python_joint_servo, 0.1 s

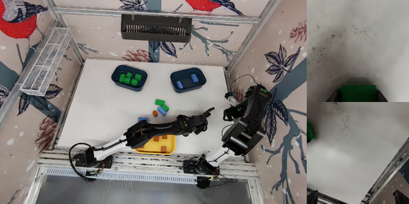R joints -33 99 88 -79 -6 -59, 271 -465 145, 3 8 -100, 44 -90 -6, 90. L joints -70 153 130 -22 -14 -13, 265 -314 21, 45 -55 -70, -78 -62 -1, 42. Camera -121 -16 978, 48 1 -88, 6 -100 2
right.servo_j([-0.571, 1.736, 1.542, -1.387, -0.101, -1.037])
right.gripper.move(0.090)
left.servo_j([-1.224, 2.678, 2.277, -0.391, -0.239, -0.221])
left.gripper.move(0.042)

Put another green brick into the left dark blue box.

right.gripper.move(0.091)
left.servo_j([-1.220, 2.601, 2.399, -0.592, -0.250, -0.238])
left.gripper.move(0.000)
